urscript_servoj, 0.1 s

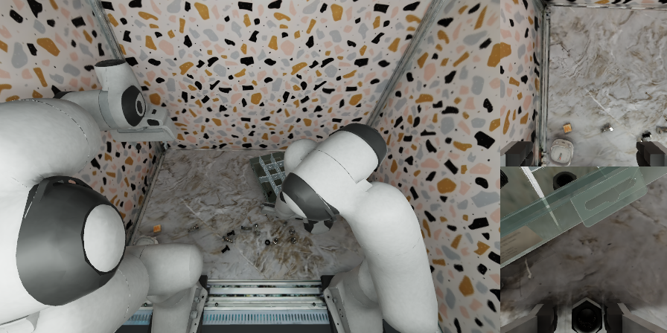R joints 71 36 -41 -152 -60 195 155, 312 -94 12, 20 -5 -98, -22 -98 1, 36. L joints 5 -27 8 -141 4 114 54, 390 406 383, -1 0 -100, 3 -100 0, 78. Camera -131 68 894, 65 -1 -76, 0 -100 1
servoj([1.2396, 0.6271, -0.7186, -2.6461, -1.0418, 3.4103, 2.6982]) # right
rq_move(138) # right
servoj([0.0909, -0.4716, 0.1474, -2.4640, 0.0709, 1.9915, 0.9488]) # left
rq_move(0) # left

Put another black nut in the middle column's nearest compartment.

servoj([1.2453, 0.6181, -0.7237, -2.6774, -0.9685, 3.4265, 2.6183]) # right
rq_move(137) # right
